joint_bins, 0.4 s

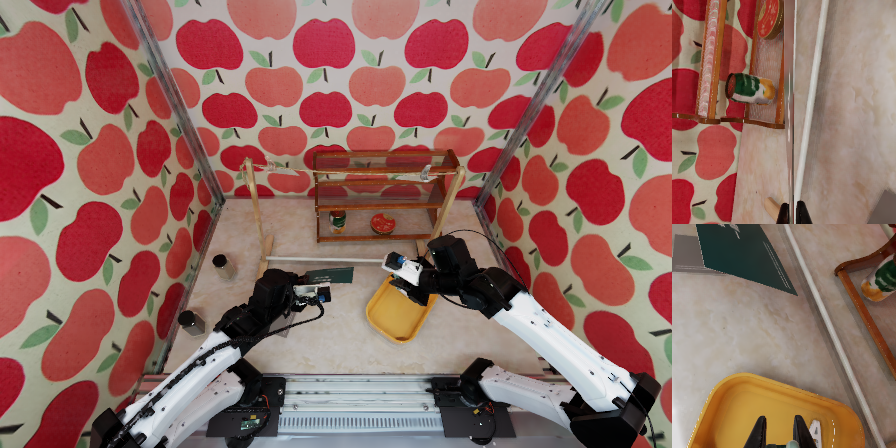R joints 36 61 62 -46 -15 -30, 218 -88 241, 39 61 -69, 91 -36 20, 16. L joints -35 44 33 -19 -6 64, 250 152 190, 76 -41 -50, -59 -14 -79, 1. Camera -122 69 882, 64 0 -77, 0 -100 1

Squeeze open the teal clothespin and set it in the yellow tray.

124 120 92 138 125 136 27 93 118 107 119 57 108 0
